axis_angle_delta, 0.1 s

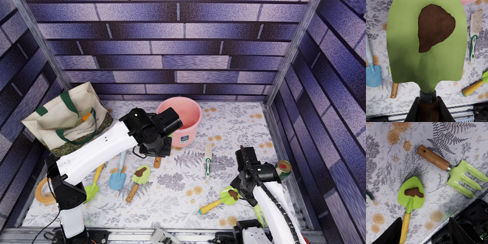R 145 -316 124, 18 -15 -97, -75 -67 -3, 60. L 250 6 231, 27 -6 -96, -11 -99 3, 22. Camera -142 -85 881, 64 1 -77, 1 -100 0

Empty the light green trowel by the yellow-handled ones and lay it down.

right position: 0.0 0.0 0.0
left position: 3.0 0.1 0.0; rotation: 0.05 0.04 -1.00 11.5; gripper: 0.0
